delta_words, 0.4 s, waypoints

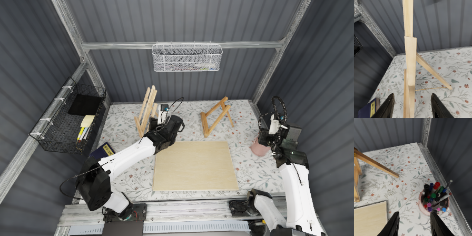R 427 623 418, 20 58 79, 97 0 -25, 40. L -114 613 499, -41 30 86, 88 38 29, 45. Camera 876, -1 77 64, 100 1 0

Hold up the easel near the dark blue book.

R right 0 close 1 L left 26 down 18 away 45 ccw 4 close 1
